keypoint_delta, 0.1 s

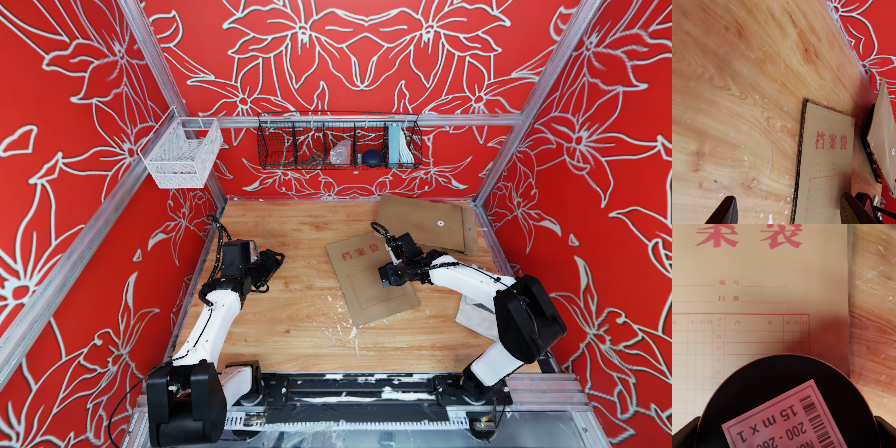R 195 809 465, -11 90 43, 95 -4 32, 91. L -193 726 454, 34 64 69, 62 -71 35, 59. Camera 881, -1 76 65, 100 1 0

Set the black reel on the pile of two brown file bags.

R450504534485484499447492521 L500500500503496501497503498
